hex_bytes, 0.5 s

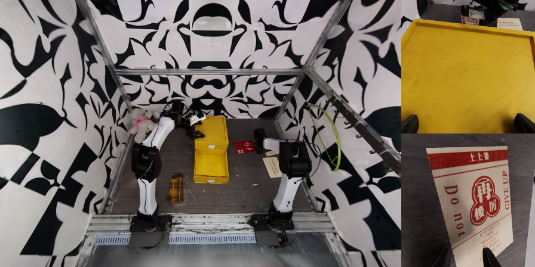R 459 870 571, 53 77 35, 81 -58 5, 29. L 15 659 564, 82 55 14, 16 1 -99, 89. Camera 894, 1 78 63, 100 -2 0

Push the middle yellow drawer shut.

83F7087A58FC87689A9AE800800800800800800000
